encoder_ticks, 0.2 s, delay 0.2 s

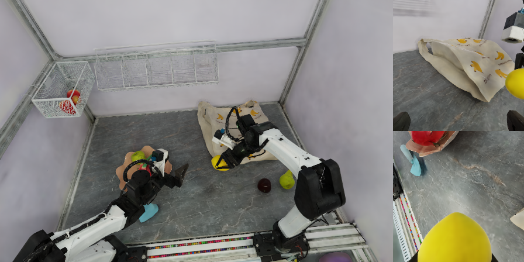R joints 15 92 73 -60 -44 -25, 274 -109 161, -6 70 -71, 69 -49 -54, 48. L joints -40 63 22 31 -1 -10, 280 70 195, 76 -62 -17, -60 -78 18, 94. Camera -121 3 873, 63 -3 -78, -9 -100 -3
2222,3093,2873,1365,1553,1760,48,1589,2764,2303,2401,2037,1930,94

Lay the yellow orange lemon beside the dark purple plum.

2142,2888,2595,1509,1760,1488,42,1697,2780,2486,1965,1945,1751,94
